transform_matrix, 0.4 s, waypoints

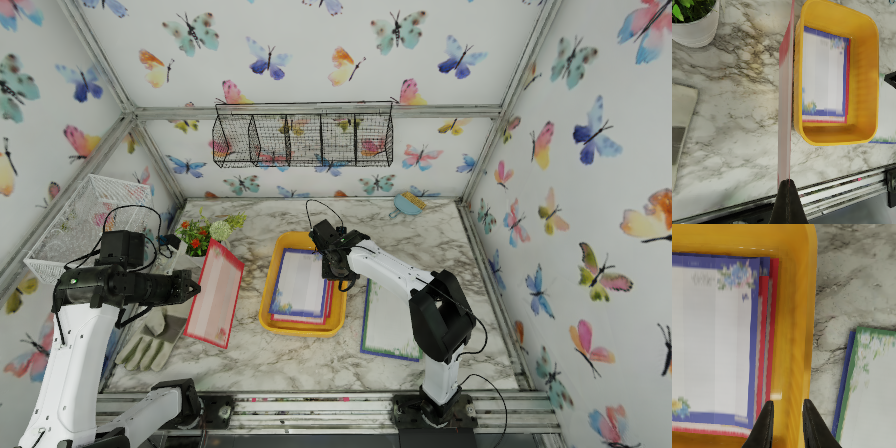R 331 -74 127, 33 1 -94, -2 -100 -2, 24. L 209 263 270, 42 -33 -85, -6 -94 34, 1. Camera -120 -65 901, 63 0 -77, -1 -100 -1
right matrix: 0.942 -0.022 0.335 0.331 -0.028 -0.999 0.015 -0.074 0.334 -0.024 -0.942 0.127; gripper: 0.024
left matrix: 0.906 -0.065 0.419 0.209 0.086 -0.939 -0.332 0.263 0.415 0.336 -0.845 0.270; gripper: 0.001

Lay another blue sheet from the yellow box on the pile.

right matrix: 0.931 -0.066 0.360 0.358 -0.035 -0.995 -0.091 0.023 0.364 0.072 -0.929 0.086
left matrix: 0.906 -0.065 0.419 0.209 0.086 -0.940 -0.331 0.263 0.415 0.336 -0.845 0.270; gripper: 0.000
